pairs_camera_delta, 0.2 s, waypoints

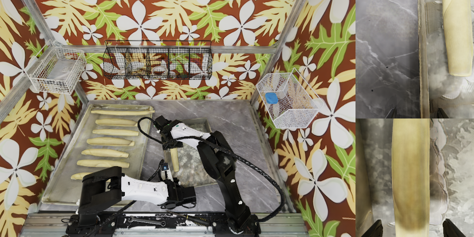R -25 146 958, 4 38 92, 99 -17 3, 57. L -49 301 850, -11 -8 99, 98 -17 10, 41. Camera 881, 0 -63 -78

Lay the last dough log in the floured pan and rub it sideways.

R: position x=+36 y=-28 z=-63 rotation rx=+0.6 ry=+0.3 rz=+2.2 grip=+4 | L: position x=+5 y=-15 z=-26 rotation rx=-1.6 ry=+1.1 rz=-0.2 grip=+1
